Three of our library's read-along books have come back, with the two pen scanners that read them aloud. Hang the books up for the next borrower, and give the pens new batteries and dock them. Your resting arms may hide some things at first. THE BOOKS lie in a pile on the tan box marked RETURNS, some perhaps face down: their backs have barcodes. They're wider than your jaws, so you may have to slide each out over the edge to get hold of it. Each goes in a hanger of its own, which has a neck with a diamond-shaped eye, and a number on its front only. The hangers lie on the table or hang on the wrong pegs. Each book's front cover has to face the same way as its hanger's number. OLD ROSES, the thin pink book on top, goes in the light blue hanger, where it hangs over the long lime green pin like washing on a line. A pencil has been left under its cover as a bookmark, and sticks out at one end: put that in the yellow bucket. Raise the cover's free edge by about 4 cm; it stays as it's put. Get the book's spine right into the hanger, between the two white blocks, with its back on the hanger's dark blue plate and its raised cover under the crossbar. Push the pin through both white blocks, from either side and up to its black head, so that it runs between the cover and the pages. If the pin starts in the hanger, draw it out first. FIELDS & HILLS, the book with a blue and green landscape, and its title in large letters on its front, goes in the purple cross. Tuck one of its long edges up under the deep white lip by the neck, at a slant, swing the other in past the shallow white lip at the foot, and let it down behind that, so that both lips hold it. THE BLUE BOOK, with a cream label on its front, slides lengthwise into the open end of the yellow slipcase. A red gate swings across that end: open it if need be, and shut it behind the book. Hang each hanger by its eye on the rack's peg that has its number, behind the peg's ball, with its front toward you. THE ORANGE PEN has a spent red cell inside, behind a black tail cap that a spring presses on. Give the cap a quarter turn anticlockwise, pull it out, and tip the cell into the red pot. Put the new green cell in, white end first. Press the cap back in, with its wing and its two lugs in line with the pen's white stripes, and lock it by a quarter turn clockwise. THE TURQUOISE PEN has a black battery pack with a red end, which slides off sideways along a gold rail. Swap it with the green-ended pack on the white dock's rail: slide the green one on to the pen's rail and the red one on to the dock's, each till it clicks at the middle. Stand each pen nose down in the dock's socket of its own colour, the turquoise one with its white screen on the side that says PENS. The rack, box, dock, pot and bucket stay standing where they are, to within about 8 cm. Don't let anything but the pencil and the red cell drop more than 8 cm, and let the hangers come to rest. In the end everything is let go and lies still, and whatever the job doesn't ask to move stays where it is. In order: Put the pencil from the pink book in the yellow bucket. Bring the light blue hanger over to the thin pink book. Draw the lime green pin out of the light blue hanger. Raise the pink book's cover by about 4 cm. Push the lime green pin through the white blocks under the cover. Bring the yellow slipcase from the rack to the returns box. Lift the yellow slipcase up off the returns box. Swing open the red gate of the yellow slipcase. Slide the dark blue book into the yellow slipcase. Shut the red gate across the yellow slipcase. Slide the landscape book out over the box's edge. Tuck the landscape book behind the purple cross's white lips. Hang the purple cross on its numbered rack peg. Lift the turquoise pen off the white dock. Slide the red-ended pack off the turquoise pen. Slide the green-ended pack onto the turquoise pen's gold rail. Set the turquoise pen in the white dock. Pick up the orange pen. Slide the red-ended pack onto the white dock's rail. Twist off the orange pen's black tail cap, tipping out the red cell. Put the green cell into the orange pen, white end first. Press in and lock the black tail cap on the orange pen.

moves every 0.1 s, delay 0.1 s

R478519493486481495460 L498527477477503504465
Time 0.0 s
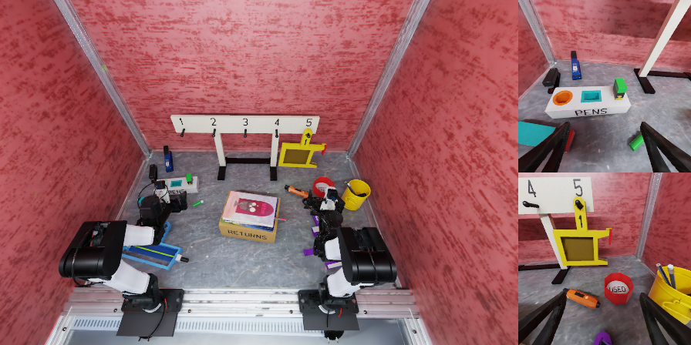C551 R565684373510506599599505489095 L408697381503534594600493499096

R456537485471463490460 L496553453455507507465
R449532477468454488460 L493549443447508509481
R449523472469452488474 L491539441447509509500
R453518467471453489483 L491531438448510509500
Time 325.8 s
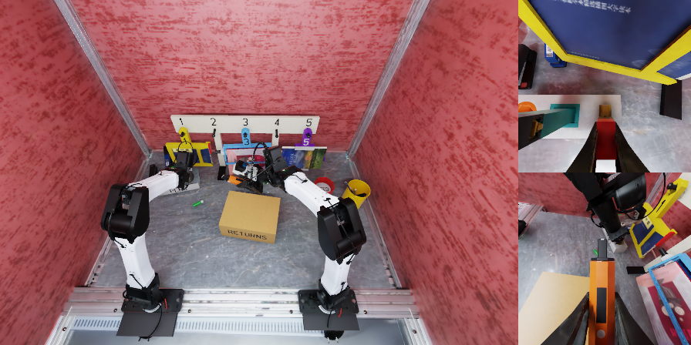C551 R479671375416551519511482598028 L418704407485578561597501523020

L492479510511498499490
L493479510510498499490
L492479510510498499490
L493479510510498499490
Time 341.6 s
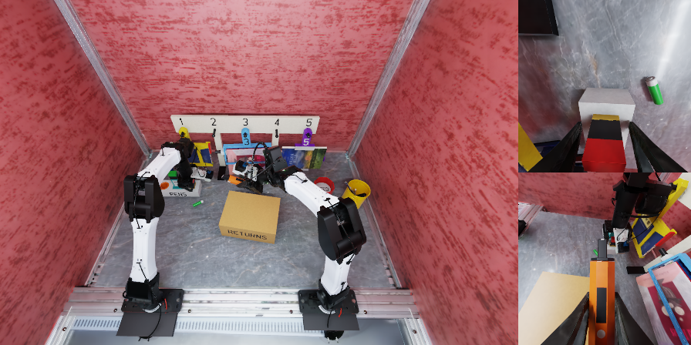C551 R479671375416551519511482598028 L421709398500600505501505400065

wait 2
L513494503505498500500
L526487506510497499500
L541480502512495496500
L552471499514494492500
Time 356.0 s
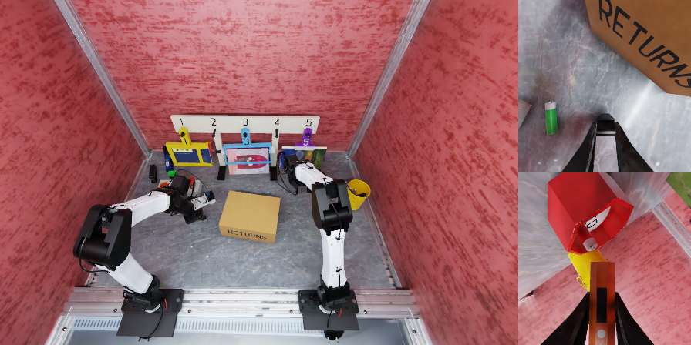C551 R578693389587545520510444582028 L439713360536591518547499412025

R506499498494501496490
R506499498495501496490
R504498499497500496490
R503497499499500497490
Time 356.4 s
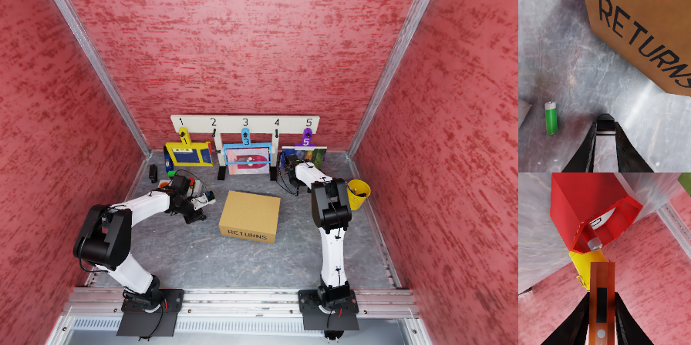C551 R579693389588545518509448585028 L439713360536591518547499412025

R502497499
R501498499
hold
hold
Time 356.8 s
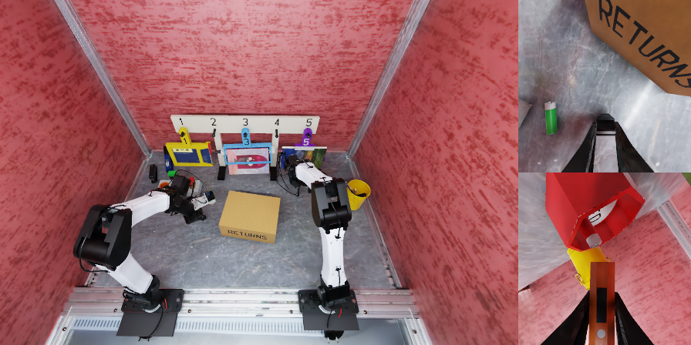C551 R580692389589543517508448585028 L439713360536591518547499412025

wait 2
R485493492497500508490 L501499500500500500526
R471486485493500515490 L501500500500500500526
R445487483495496531490 L501499500500500500522
R424491483499493545490
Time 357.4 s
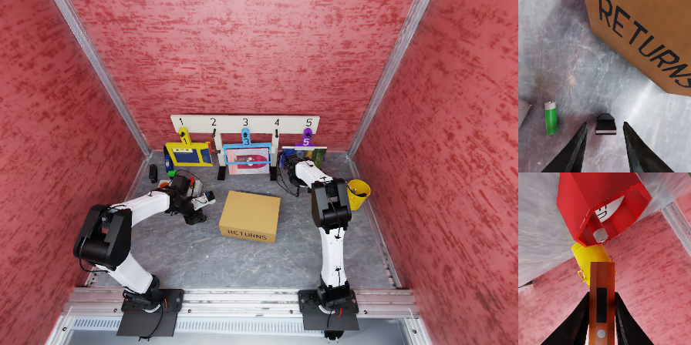C551 R577691387586548515511453588028 L439713360536591518547499412049

R413493477500491553490
R410490476500491557490
R410488475499491557490 L495490494498501500500
R408489475498490558490 L491480488497501500500
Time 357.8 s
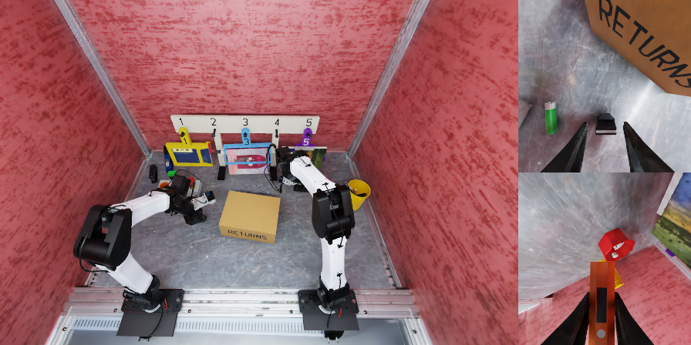C551 R555688382557580521522460589028 L439713360536591518547499412049

R406487476497489558490 L486474496499501500500
R402483476497488559490 L482468506502501498500
R401479476497488559490 L480478520504500498500
R401475477496488559490 L480490527504500497500
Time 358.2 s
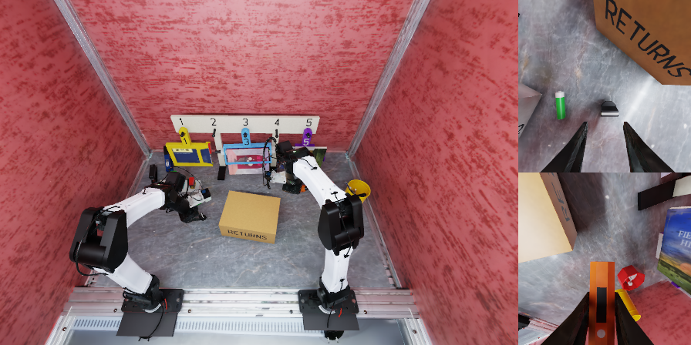C551 R534685376511597522531476592028 L434707361535592518548498412049

R402469477496487560490 L480503527503500497500
R402463477496486560490 L479512527501501497500
R404456476495484560490 L478513527501500497500
R405450477495483560490 L479510531503500497500
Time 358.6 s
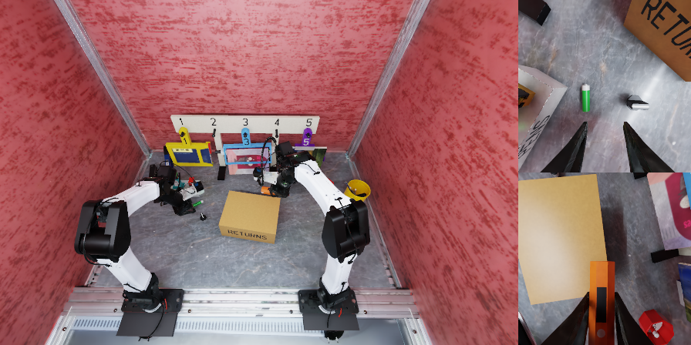C551 R511681370463592515530496595028 L426709369535592519551499414049

R411449477494482558490 L487505522504500497500
R418449476493481555490 L495501512503501497500
R425452474492480550490 L502497505502502497487
R431455472491478547490 L503497504502502497487
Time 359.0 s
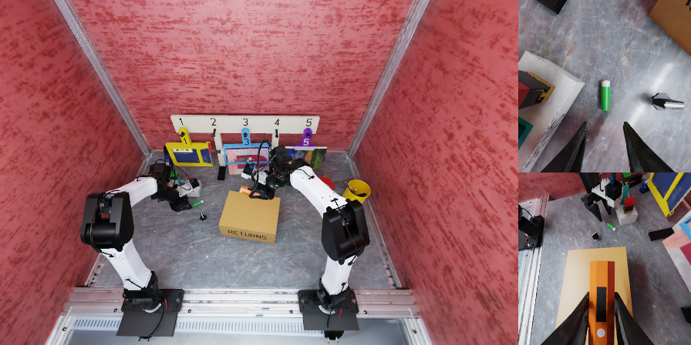C551 R489675365426567503517514598028 L421712375535591521552499415047

R450464478493482535490 L503497503502501498492
R468474484494486525490 L503498502
R482479489497490516490 L502498502
R488482490498492513490 L501499502
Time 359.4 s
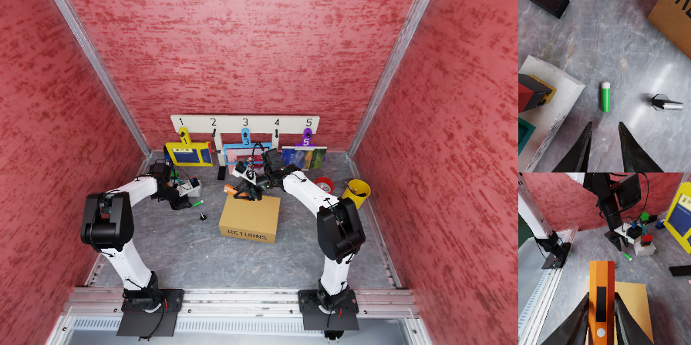C551 R476669361411545491502522598028 L422711375536591521551499414037

R490485490498493510490 L501499501
R491487491498493509490
R493489491499494508490
R495492493499495506490
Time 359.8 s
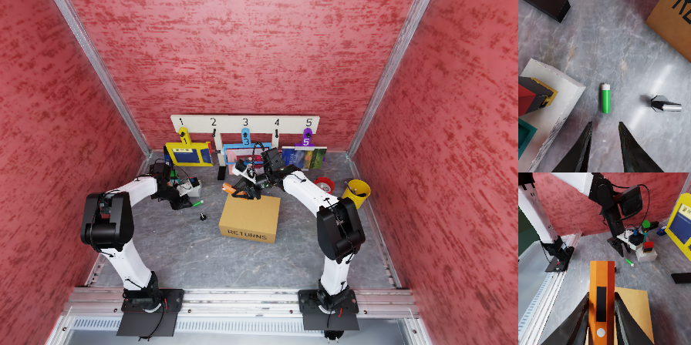C551 R475667360409540489499522597028 L422711376537590522551500414037

R497495494499496504490
R498497495499497502490
R499499497
hold
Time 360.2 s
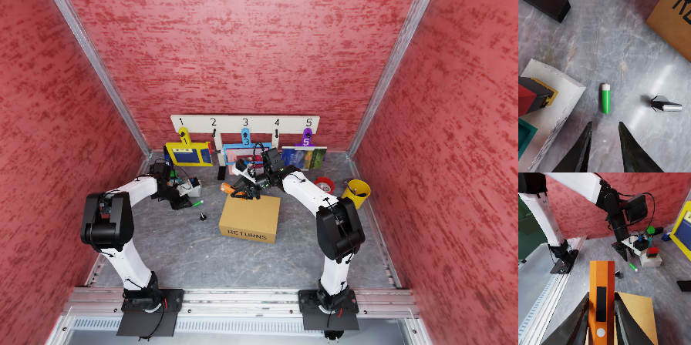C551 R474665359408536486494523597028 L422711376537590522551500414037

hold
hold
hold
L503507503
L505512505
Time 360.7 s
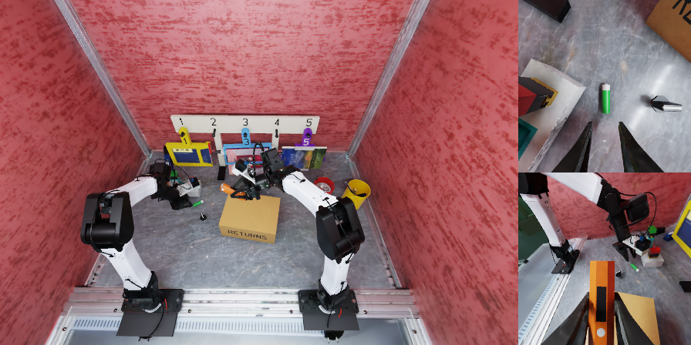C551 R474665359408536485493524597028 L422711376537590522551500414037

L507516507501500500500
R500499502 L505515504
R499498502 L506514502
R499498502 L507513500498499500500
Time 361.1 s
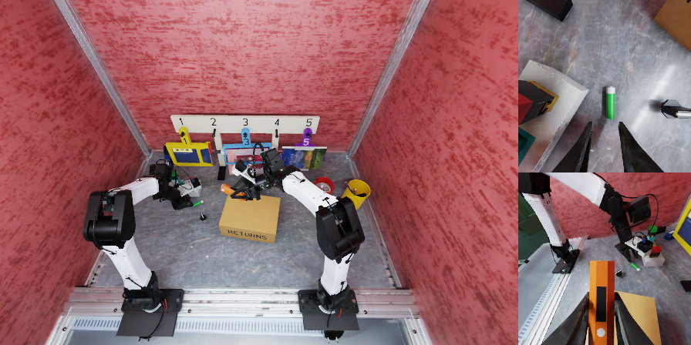C551 R474665358408536484493525597028 L422714378537590524551502414037

R500499501 L508514499
R500500501 L507515498497499500500
L506514498497499500500
L506514497497499501500
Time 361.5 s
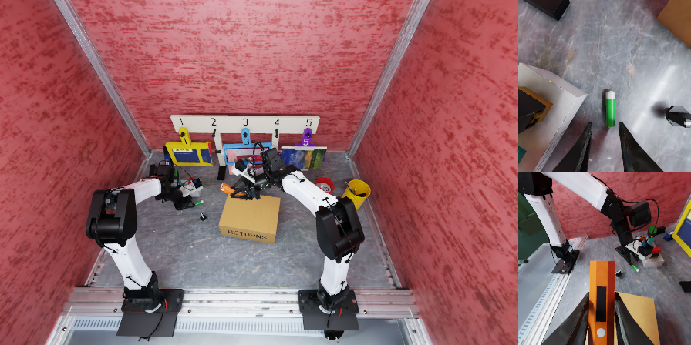C551 R474665359408536485493524597028 L424716379538590523551501414037

L506513497497499501500
L505510496
L503508497
L501507496
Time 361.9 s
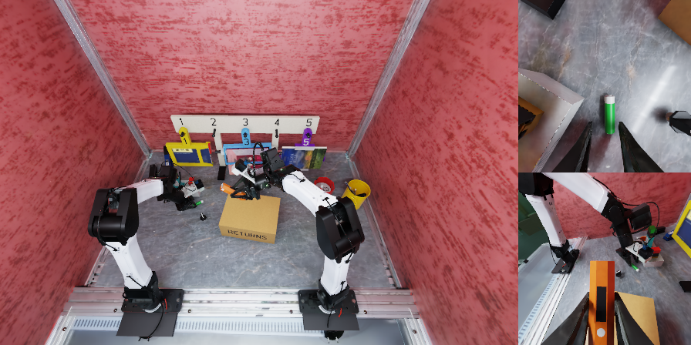C551 R474665359408536485493524597028 L425718379538590523551501414037

L501507496
L501507496
L501507496
L500505497
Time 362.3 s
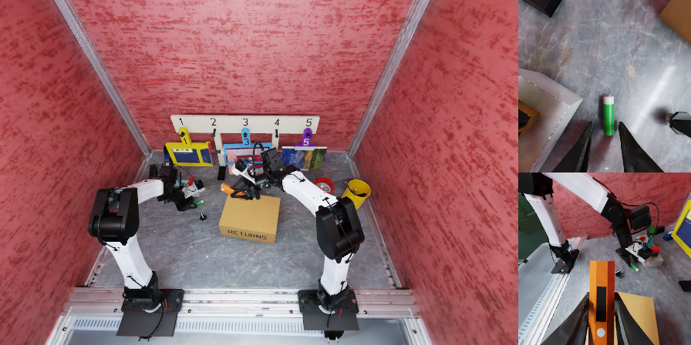C551 R474665359408536485494524597028 L425719378538590522551500414037

L499502499
hold
hold
hold
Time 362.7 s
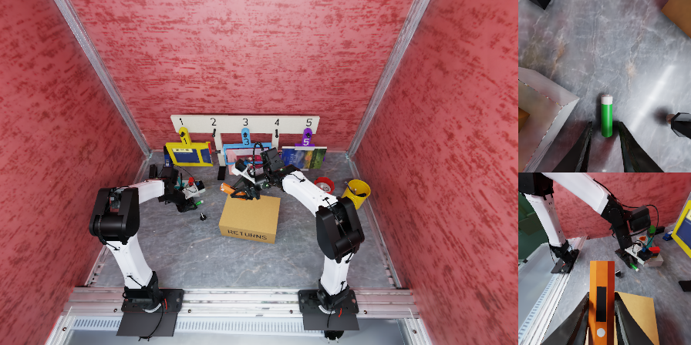C551 R474665359408536485494524597028 L425720378537591521552499414037

hold
L500500501500500500463
L500500501500500500463
L500500501500500500485
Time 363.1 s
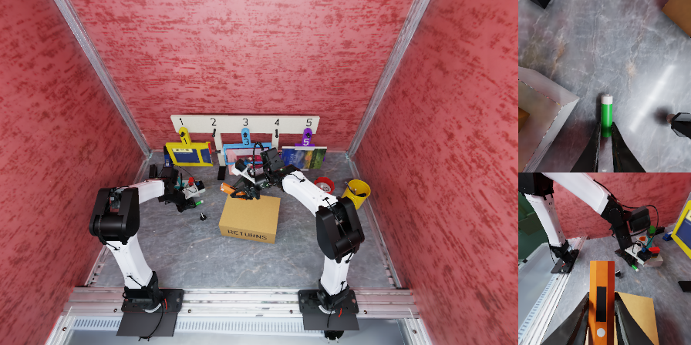C551 R474665359408536485494524597028 L425720378537591521552499414014

L500500500500500500488
L500500501500500500488
L500500500500500500488
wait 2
L500492499
L500485497499501500490
L501478499
L501471501501501500490
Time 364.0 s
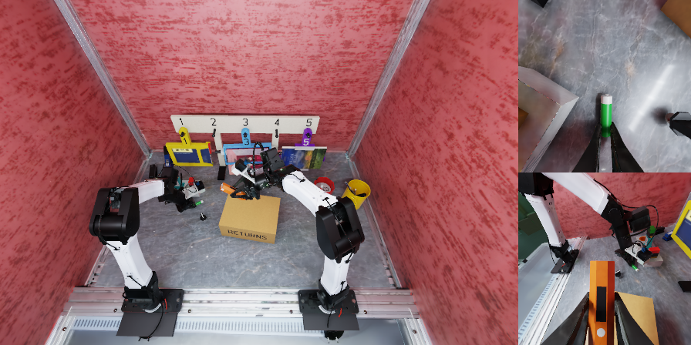C551 R474665359408536485494524597028 L425720377537591520552498414013

L501473502
L501478500
L500482500
L501484501503501499490
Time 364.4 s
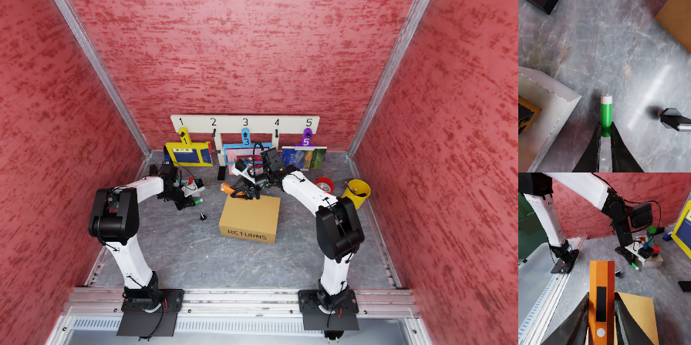C551 R474665359408536485494524597028 L425717377536591519552497415013

L501483503504501499490
L501485503504501499490
L501489503503500499490
L501496501
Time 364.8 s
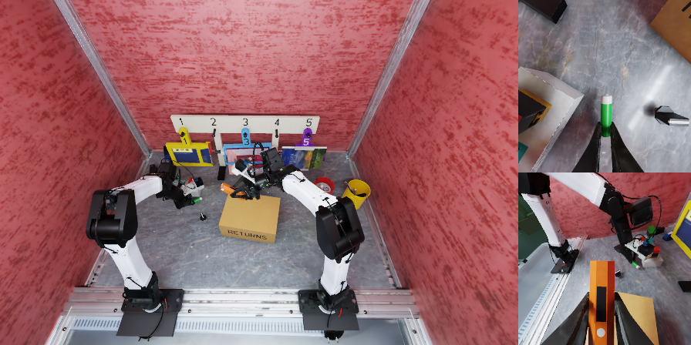C551 R474665359408536485494524597028 L425713378536591521552499414013

hold
hold
hold
hold
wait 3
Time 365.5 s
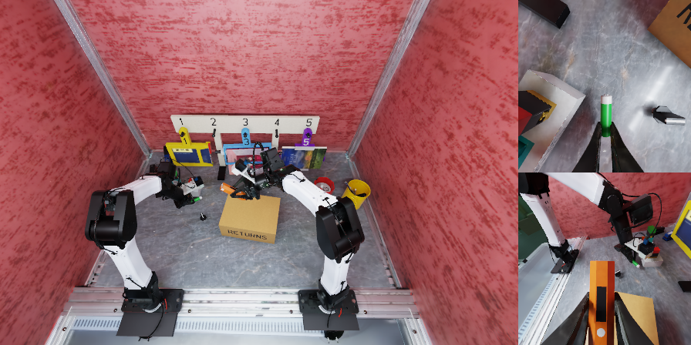C551 R474665359408536485494524597028 L425712378537590522552499414013

hold
hold
hold
L499502500
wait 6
L502479499513509510490
L504457500526517520490
L509435495536522525490
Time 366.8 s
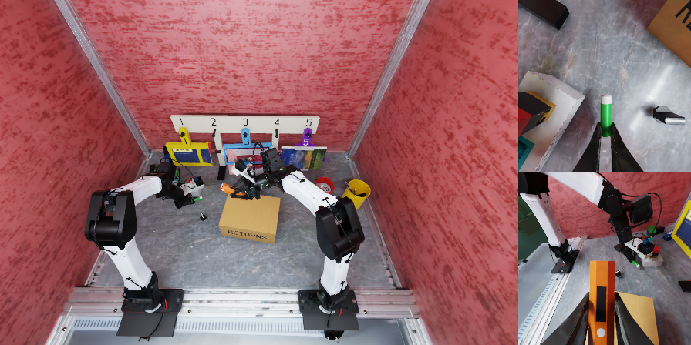C551 R474665359408536485494524597028 L426711377536591523549503413013

L512420496541524525490
L510420496541522525490
L507427493539521525490
L507432491539519525490
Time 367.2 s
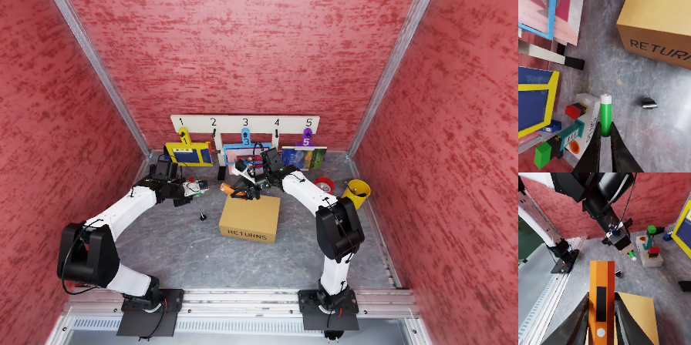C551 R474665359408536485494524597028 L433687373528582550520546413013

L507431491540518525490
L512428492541516525490
L516425493543515525490
L520425492543513524490
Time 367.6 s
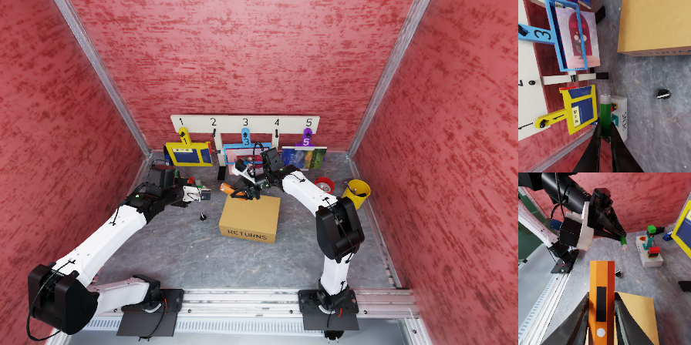C551 R474665359408536485494524597028 L440667367527564572489576436013

L520426490542510522490
L524452492532506514490
L527477494521502508490
L519497499511499504490
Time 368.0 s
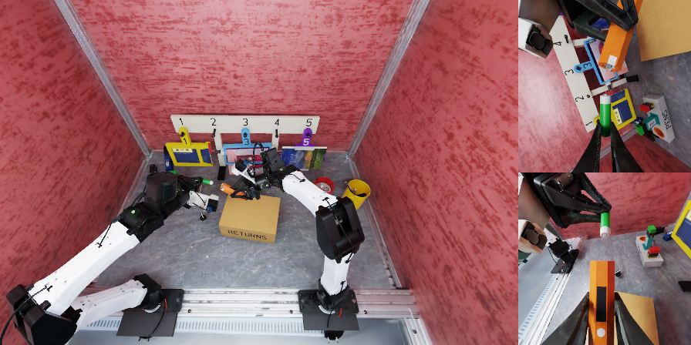C551 R474665359408536485494524597028 L451650361533542584465589469013

L510502502507497502490
L500495506506495499490
L496491506506494498490
L495489506506494498490
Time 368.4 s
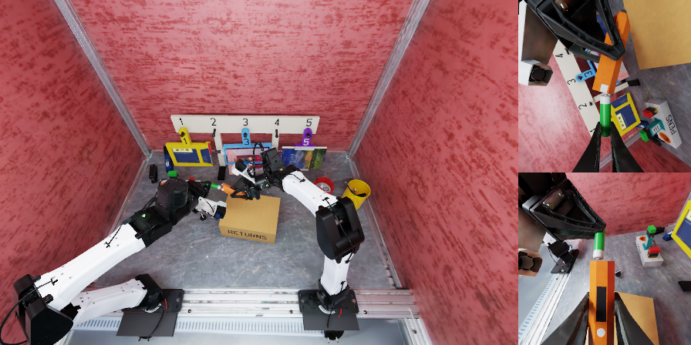C551 R474665359408536485494524597028 L456653360534542584460588473013

L496489505506495498490
L496490505505496498490
L496490505505496498490
L497492504504496498490
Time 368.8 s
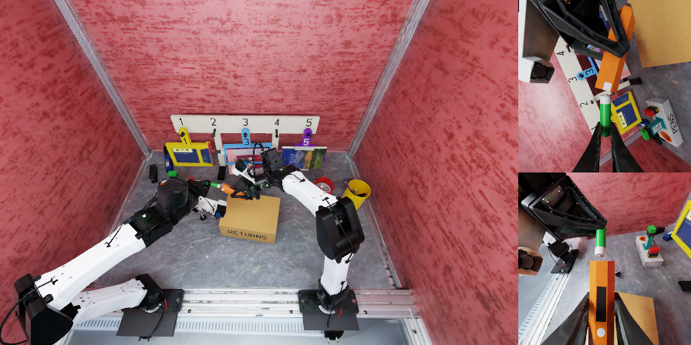C551 R474665359408536485494524597028 L456652361533540586461588474013

L497495502503497498490
L498497501
hold
L500498499
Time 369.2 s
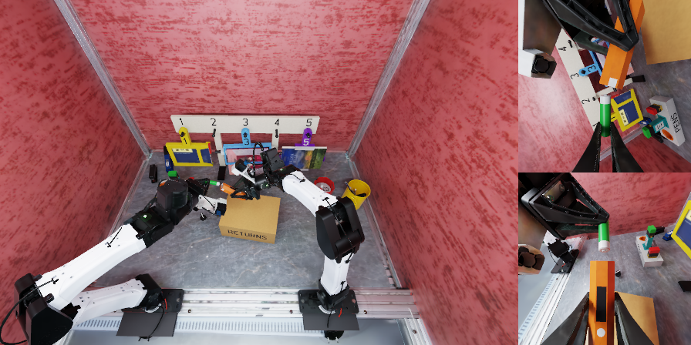C551 R474665359408536485494524597028 L455651362530537588462589476013

L500498499
L500498499
hold
hold
hold
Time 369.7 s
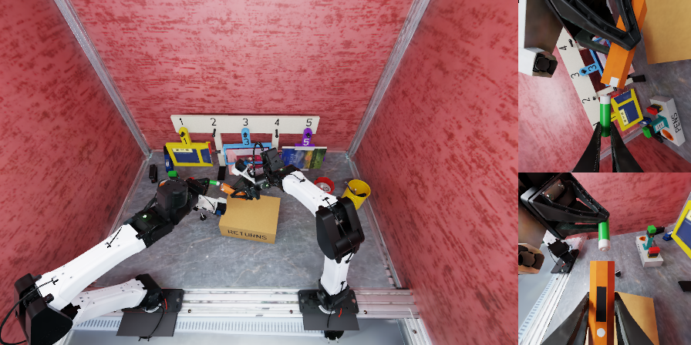C551 R474665359408536485494524597028 L455651362530536588463590476013

hold
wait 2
L502502499500499502490
L504505499500498503490
L505505499500499503490
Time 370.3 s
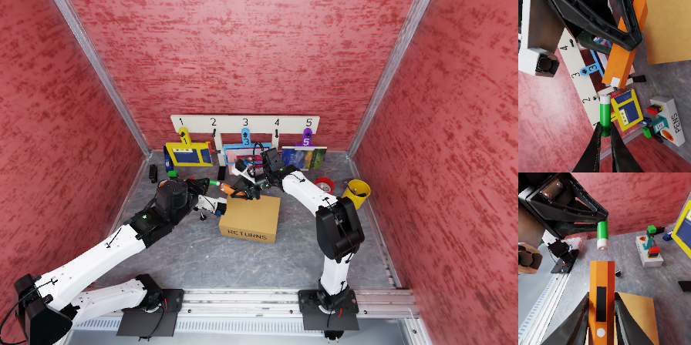C551 R474665359408536485494524597028 L456651361531536588463590476013

L504507501
L503508503
L503508503
L503508503
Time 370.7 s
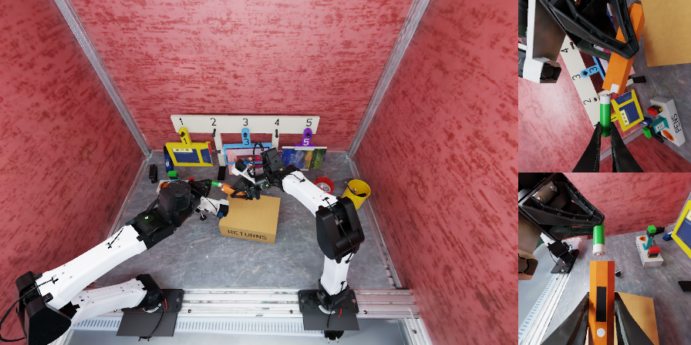C551 R474665359408536485494524597028 L457651360530536588462589476013

L503508502
L503509502
L502510502
L500511502
